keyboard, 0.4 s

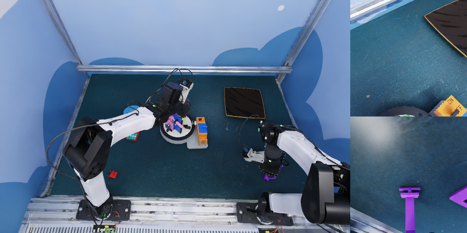R 387 783 263, 27 94 -19, 57 0 83, 27. L 46 668 539, 48 55 68, 81 2 -59, 10. Camera 847, 0 82 57, 100 0 0

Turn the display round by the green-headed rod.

L> d3 s10 x2
